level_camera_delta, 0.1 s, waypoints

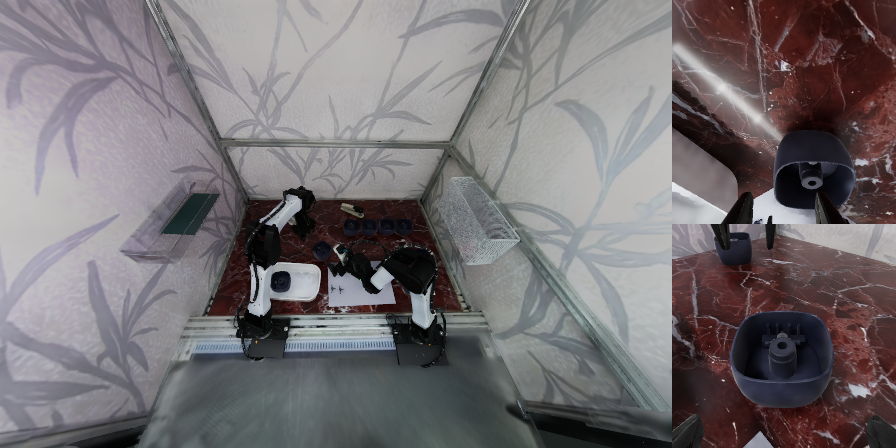R 6 806 447, -71 31 63, 67 0 74, 93. L -127 746 521, 7 99 -10, 65 3 76, 38. Camera 867, 2 78 63, 100 -2 0

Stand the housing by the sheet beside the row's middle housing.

R499500501501500500501 L508498498499502496501
